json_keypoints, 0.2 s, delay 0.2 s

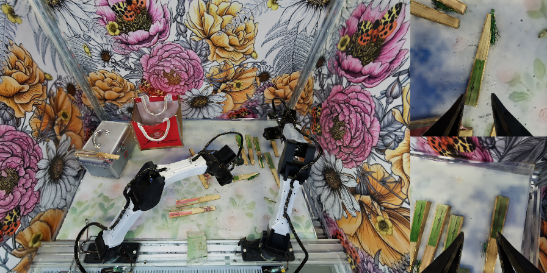R 569 -431 63, 55 15 -82, 21 -98 -4, 54. L 303 -169 52, 15 -41 -90, -91 -41 3, 45. Camera -134 -59 878, 65 -1 -76, -1 -100 0
{"right": {"points": [502.6, -449.4, 161.2, 561.0, -395.1, 64.2, 576.8, -467.6, 61.5]}, "left": {"points": [284.0, -120.2, 160.0, 273.2, -182.6, 53.1, 332.0, -155.9, 51.1]}}

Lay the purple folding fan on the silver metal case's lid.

{"right": {"points": [453.5, -418.3, 192.8, 489.8, -344.6, 97.2, 533.9, -408.3, 96.3]}, "left": {"points": [252.1, -109.0, 193.4, 274.5, -173.6, 89.5, 318.3, -124.7, 89.3]}}
